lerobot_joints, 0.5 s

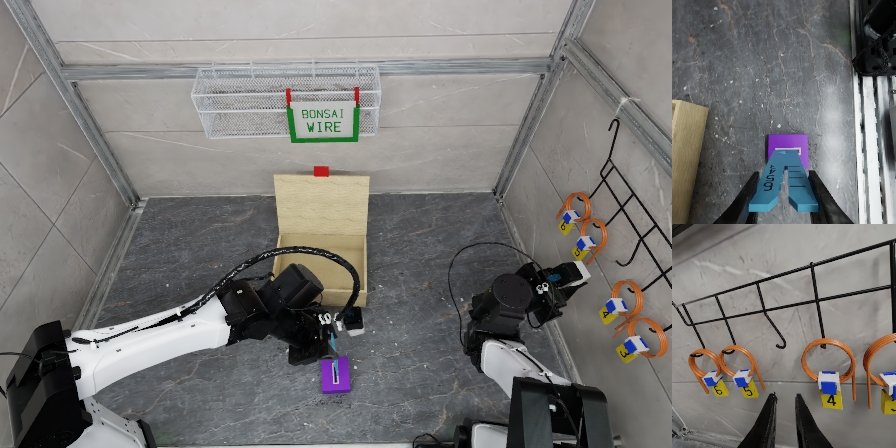R joints -9 71 21 63 65 1, 253 -500 270, 26 -96 10, -94 -28 -22, 17. L joints -56 89 68 -38 16 29, 180 -47 164, 5 -57 -82, -100 -4 -3, 37. Camera -129 -58 885, 65 0 -76, -1 -100 -1
{"right_j1.pos": -9.0, "right_j2.pos": 70.7, "right_j3.pos": 21.0, "right_j4.pos": 63.0, "right_j5.pos": 65.1, "right_j6.pos": 0.6, "right_grip.pos": 18, "left_j1.pos": -55.7, "left_j2.pos": 89.3, "left_j3.pos": 68.3, "left_j4.pos": -38.1, "left_j5.pos": 15.9, "left_j6.pos": 28.7, "left_grip.pos": 39}

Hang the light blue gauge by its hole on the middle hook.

{"right_j1.pos": -9.0, "right_j2.pos": 70.7, "right_j3.pos": 21.0, "right_j4.pos": 63.0, "right_j5.pos": 65.1, "right_j6.pos": 0.6, "right_grip.pos": 17, "left_j1.pos": -55.7, "left_j2.pos": 89.7, "left_j3.pos": 75.1, "left_j4.pos": -46.2, "left_j5.pos": 15.9, "left_j6.pos": 28.7, "left_grip.pos": 0}
